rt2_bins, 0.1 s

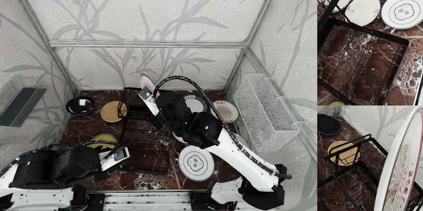R 258 -30 423, 77 45 -45, 61 -71 35, 5. L 97 92 323, 47 -59 -66, -88 -35 -32, 33. Camera -114 -41 887, 63 -2 -78, -1 -100 1

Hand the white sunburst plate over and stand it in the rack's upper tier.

0 133 126 130 136 133 122 255 127 127 129 136 119 120 164
